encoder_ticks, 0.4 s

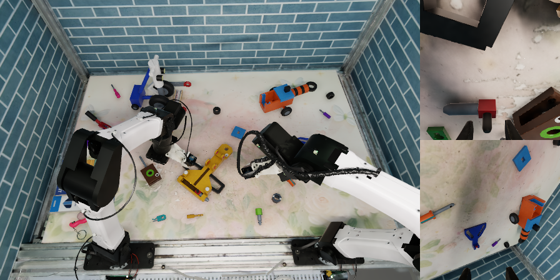R joints 48 71 63 -62 30 -66, 233 -168 186, 57 -11 -81, 79 35 51, 31. L joints -24 107 71 -54 -11 88, 310 198 35, 6 17 -98, -93 37 1, 31. Camera -100 31 833, 51 0 -86, -2 -100 -1
2597,2851,2762,1343,2390,1298,31,1774,3262,2854,1428,1928,3044,31

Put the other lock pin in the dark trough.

2597,2851,2762,1343,2390,1298,32,1778,3265,2853,1435,1936,3056,27
